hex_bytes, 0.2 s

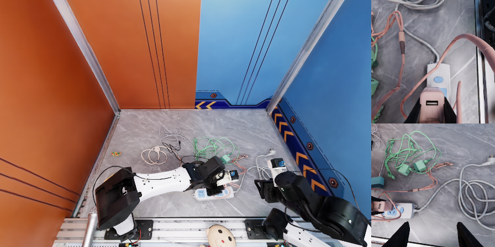R 315 596 198, -10 75 65, 99 5 10, 62. L 162 696 216, 62 78 6, 9 0 -100, 25. Camera 793, 0 76 65, 100 0 0

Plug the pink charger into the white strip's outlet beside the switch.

8008008008008008005687B882584A7E87E47F3FFF
